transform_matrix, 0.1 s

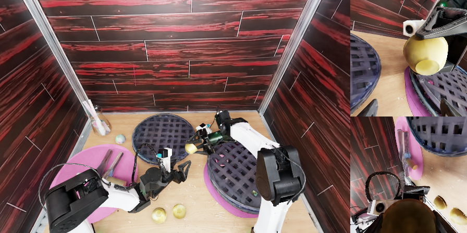R 345 -74 180, -10 92 -38, -18 -39 -90, 58. L 297 -35 140, 75 -65 -12, -54 -71 46, 75. Camera -75 -27 796, 70 3 -71, 2 -100 -3
right matrix: 0.978 -0.183 -0.100 0.345 0.022 -0.390 0.921 -0.074 -0.208 -0.903 -0.377 0.180; gripper: 0.058
left matrix: 0.381 -0.539 0.751 0.297 0.283 -0.705 -0.650 -0.035 0.880 0.460 -0.116 0.140; gripper: 0.075

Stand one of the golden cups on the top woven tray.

right matrix: 0.995 0.080 0.063 0.354 -0.002 -0.605 0.796 -0.121 0.102 -0.792 -0.602 0.157; gripper: 0.056
left matrix: 0.496 -0.563 0.661 0.250 -0.033 -0.773 -0.634 -0.004 0.868 0.292 -0.402 0.122; gripper: 0.076
